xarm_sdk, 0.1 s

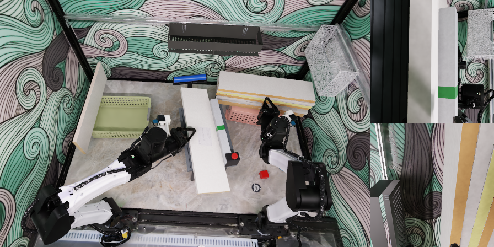R 463 -311 232, 100 -6 -1, -1 0 -100, 29. L 269 7 275, 61 -74 -28, 7 -30 95, 33. Camera -122 28 1000, 51 0 -86, 4 -100 2
right.set_servo_cartesian([463.1, -310.5, 232.1, -90.5, 0.2, -93.7])
right.set_gripper_position(265)
left.set_servo_cartesian([269.1, 6.8, 275.0, 106.7, -7.6, 37.5])
left.set_gripper_position(296)

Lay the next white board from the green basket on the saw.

right.set_servo_cartesian([463.2, -310.4, 231.9, -90.5, 0.3, -93.7])
right.set_gripper_position(273)
left.set_servo_cartesian([269.5, 4.1, 249.3, 118.7, -13.3, 35.2])
left.set_gripper_position(327)
